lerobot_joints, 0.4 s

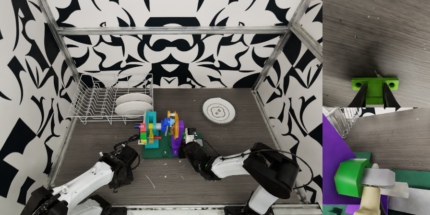R joints 51 98 33 32 28 32, 316 -47 63, 83 26 -49, 18 -96 -22, 0. L joints -30 64 29 -49 -5 -48, 139 234 23, 10 3 -99, 29 -96 0, 22. Camera -125 73 887, 63 -2 -78, -1 -100 1
{"right_j1.pos": 50.8, "right_j2.pos": 98.2, "right_j3.pos": 32.9, "right_j4.pos": 31.5, "right_j5.pos": 28.3, "right_j6.pos": 32.0, "right_grip.pos": 0, "left_j1.pos": -30.4, "left_j2.pos": 63.9, "left_j3.pos": 28.8, "left_j4.pos": -49.0, "left_j5.pos": -4.9, "left_j6.pos": -48.0, "left_grip.pos": 24}

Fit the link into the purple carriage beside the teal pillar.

{"right_j1.pos": 51.6, "right_j2.pos": 90.7, "right_j3.pos": 27.3, "right_j4.pos": 26.7, "right_j5.pos": 29.0, "right_j6.pos": 32.7, "right_grip.pos": 14, "left_j1.pos": -31.8, "left_j2.pos": 62.6, "left_j3.pos": 32.2, "left_j4.pos": -54.5, "left_j5.pos": -5.6, "left_j6.pos": -51.9, "left_grip.pos": 9}
